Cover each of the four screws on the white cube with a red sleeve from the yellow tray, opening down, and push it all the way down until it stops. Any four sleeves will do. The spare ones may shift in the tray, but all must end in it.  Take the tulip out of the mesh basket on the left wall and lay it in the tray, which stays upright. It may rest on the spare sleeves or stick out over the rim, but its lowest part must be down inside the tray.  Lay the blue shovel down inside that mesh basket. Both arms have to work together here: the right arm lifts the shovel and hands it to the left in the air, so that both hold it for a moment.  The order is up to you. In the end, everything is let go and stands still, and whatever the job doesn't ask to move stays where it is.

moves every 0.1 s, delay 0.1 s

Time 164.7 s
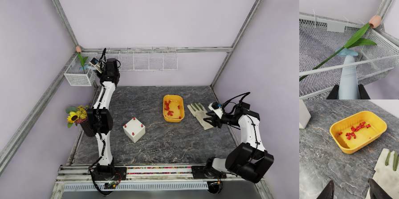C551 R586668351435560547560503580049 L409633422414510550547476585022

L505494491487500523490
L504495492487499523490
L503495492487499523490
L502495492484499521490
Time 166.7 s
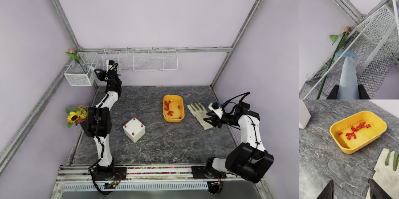C551 R586668351435560547560503580049 L409633418417486555526576559023

L499494492482496518490
L499494493483496519490
L499495494484496519490
L499494496489498514490
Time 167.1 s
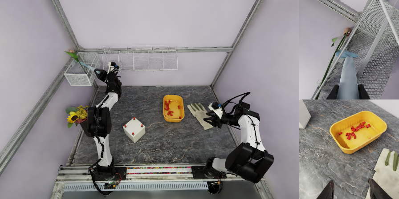C551 R586668351435560547560503580049 L409633416418482554510589545023

L501494500494500509490
L502495504498501506490
L503496507500502504490
L503496509501502503490
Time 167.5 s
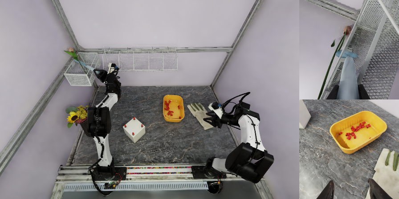C551 R586668351435560547560503580049 L408632416418480553504592539022

L502494510502502503490
L502494511502502503490
L502494511502502503490
L502494511502502502490
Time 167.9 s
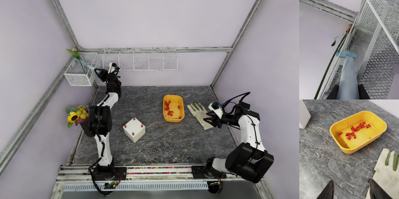C551 R586668351435560547560503580049 L408633419418479553502592539022

L502494510502502502490
L502494507502502502490
L502494505502502502490
L502494503501502502490
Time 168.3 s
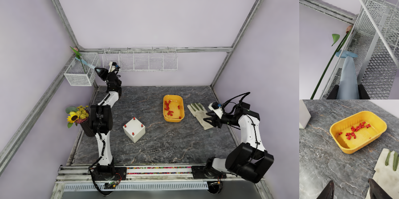C551 R586668351435560547560503580049 L408633421418478553502592540022

L502494502502502502490
L502494502502502502490
L502494502502502501490
L502494501502502501490
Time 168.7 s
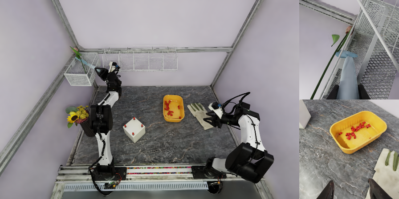C551 R586668351435560547560503580049 L408632422419478554502592540022

L502495501
L501497500
L501498499
L500498499
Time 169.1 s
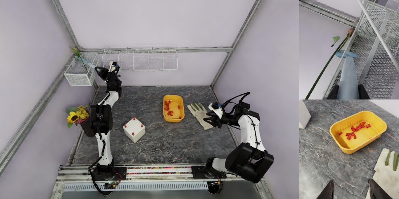C551 R586668351435560547560503580049 L408631422419477555502591541022

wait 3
L502500501
L503500502500501501490
L505501505
L508503508501501502490
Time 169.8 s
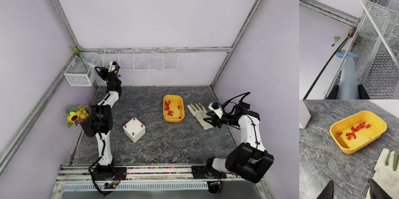C551 R586668351435560547560503580049 L409631422420476554501591542022

L511504510
L511506510501502502490
L511504507500502499490
L511501504500502495490
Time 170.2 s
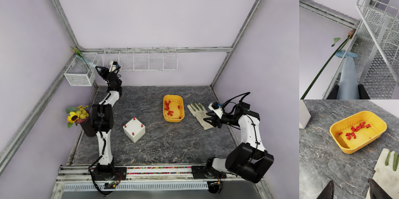C551 R586668351435560547560503580049 L409632425420474554500590543022

L511497502500502490490
L510498501500502485490
L508497498501501482490
L506493495503500480490
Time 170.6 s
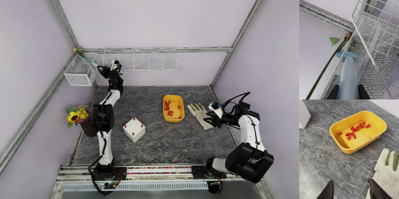C551 R586668351435560547560503580049 L412633427420482557510590542022

L503488492506500480490
L501487491508500480490
L499489491510500481490
L498490492511500481490
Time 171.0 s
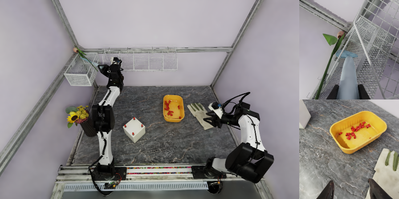C551 R586668351435560547560503580049 L413632428419493558526585547022

L496491493513500482490
L495492495514500483490
L496495497515501484490
L494498499514501485490
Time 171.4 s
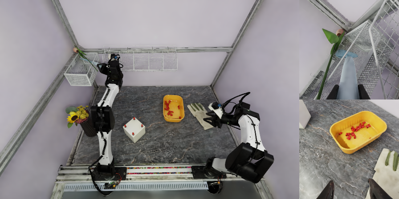C551 R586668351435560547560503580049 L413629429419498558539573557022

L493500500514501485490
L493501501514501485490
L494504502514501484490
L495506503514500484490
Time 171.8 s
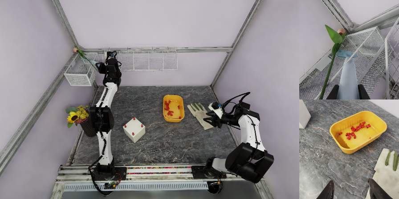C551 R586668351435560547560503580049 L411628429420501560549558565022

L494506503514500484490
L494506502513499484490
L494506502513499484490
L494506501513499484490
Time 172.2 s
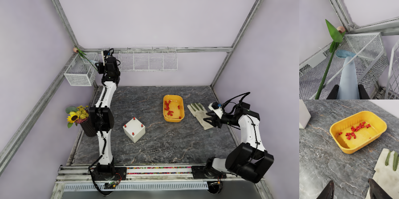C551 R586668351435560547560503580049 L410629431421504561557541571022

L494507501513498484490
L495507500513498484490
L496507500513497484490
L496507498512497484490
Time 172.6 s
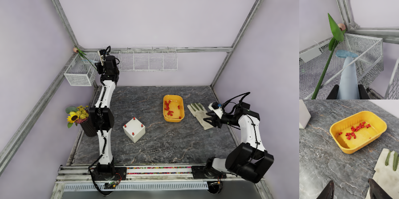C551 R586668351435560547560503580049 L410629432422507562562522575022

L496507498512496484490
L496507498512496484490
L496507498508496489490
L496508497504497493490
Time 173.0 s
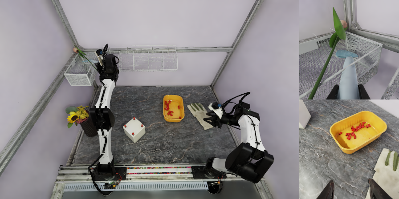C551 R586668351435560547560503580049 L410628433423511563563503577022

L496508497501497496490
L496508497499497498490
L497508497499497499490
L497507497498497499490
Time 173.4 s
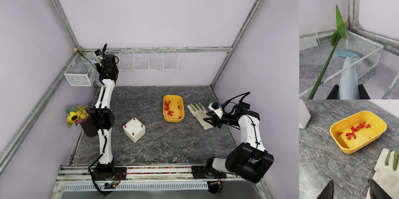C551 R586668351435560547560503580049 L410629433423511563563499578022

L497507498
L497506498
L498503498
L498501499
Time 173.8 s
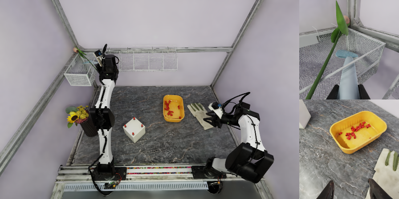C551 R586668351435560547560503580049 L410630432422513562562500578022

hold
hold
hold
hold
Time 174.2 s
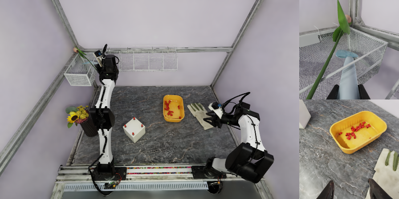C551 R586668351435560547560503580049 L409630432422513561561501579022

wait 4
L500500500500501500514
L501500500500501500508
L501500500500501500507
hold
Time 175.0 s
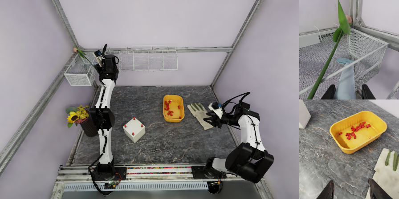C551 R586668351435560547560503580049 L409630432421513560561500579030

hold
hold
hold
L501497499
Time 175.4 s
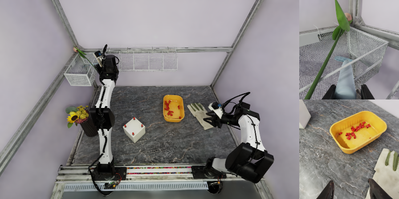C551 R586668351435560547560503580049 L409632432421513560561501579030

L501495499
L504494496
L508493492
L515491487
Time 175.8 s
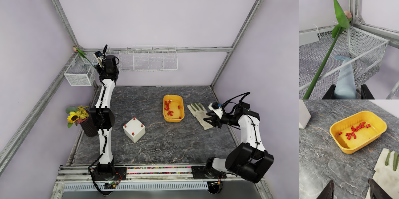C551 R586668351435560547560503580049 L409633432421514560561502579030

L520486483
L526481478503500500500
L530479474503500500500
L530480467502501499494
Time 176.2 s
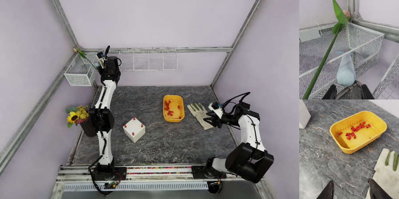C551 R586668351435560547560503580049 L416631427423515562563504577030

L529481463500502498494
L520484470
L514484469498502497500
L509490469495503496500
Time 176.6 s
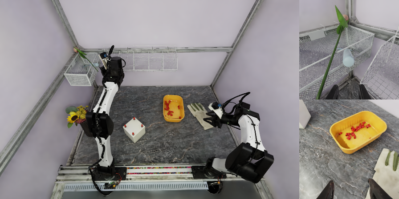C551 R586668351435560547560503580049 L424625418426516565566501575025

L509495469492504496500
L508495472492505495500
L506496477493505495500
L504500482493504495500
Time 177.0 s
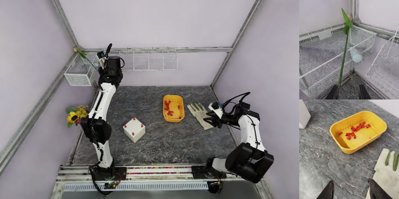C551 R586668351435560547560503580049 L424621409429522567569502573025

L502500485493504496500
L502497487495503496500
L501493486496503497500
L500490486498502497500
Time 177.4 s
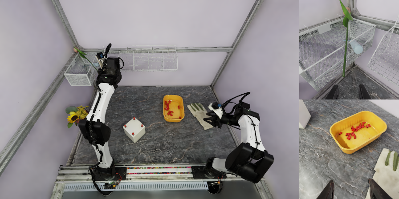C551 R586668351435560547560503580049 L425623406432529568572505570025

L499489485498502497500
L498489486499501497500
L498490489
L498492492
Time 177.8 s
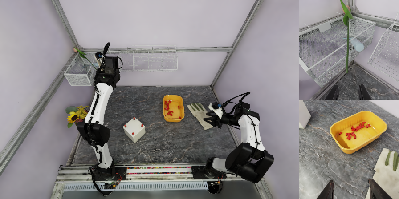C551 R586668351435560547560503580049 L425621403434532568573504568025

L499493494
L499494494
L499493495
L499493495
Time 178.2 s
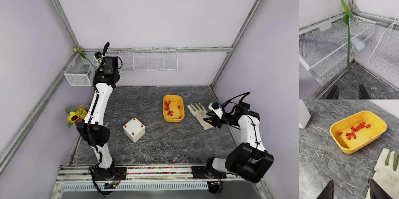C551 R586668351435560547560503580049 L425621403435533568573505568025

L499493495
L499495497
L499498498
hold
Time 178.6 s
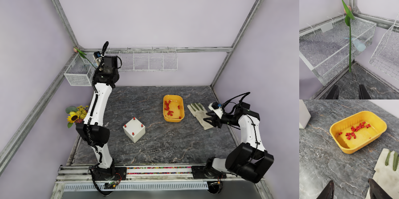C551 R586668351435560547560503580049 L425619402435532569573503568025

hold
hold
L497506503500500501500
L494510506501500502500
L489518513503499504500
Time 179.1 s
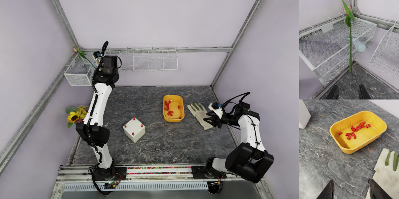C551 R586668351435560547560503580049 L424620402434532568573503569025

L486522520505499505500
L485516524505500505500
L485507525505501504500
L486498525505501503500
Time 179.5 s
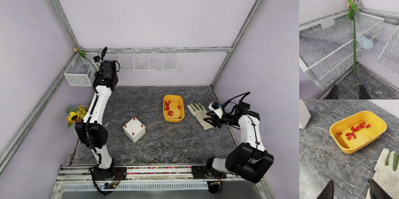C551 R586668351435560547560503580049 L419626405432528567571504570025

L488504527502502502500
L493509525
L495511523498503501500
L496510521498503501500
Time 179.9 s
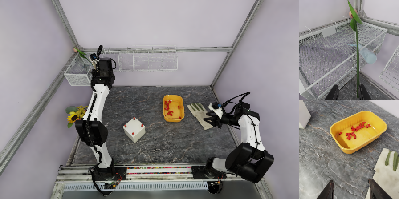C551 R586668351435560547560503580049 L415625409431526568571502571025

L495509520
L495511519498502502500
L496513519497502502500
L497513519498502502500
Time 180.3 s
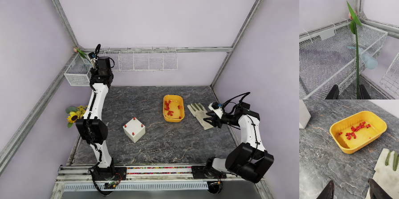C551 R586668351435560547560503580049 L412624412431525568571501571025

L496511519498502501500
L497511517
L499510515
L501513512497502501500
